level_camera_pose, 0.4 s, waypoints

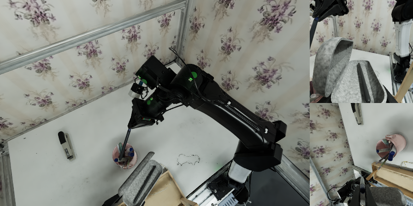R -74 434 179, -66 69 -30, 66 73 21, 9. L -67 534 -21, 63 -1 78, 78 -4 -63, 65. Camera 757, 0 86 52, 100 0 0
R482608295434569470566573521009 L483634245563499578578496437065

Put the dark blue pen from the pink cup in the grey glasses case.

R493602288427555460564575485003 L483634245563499578578496437025
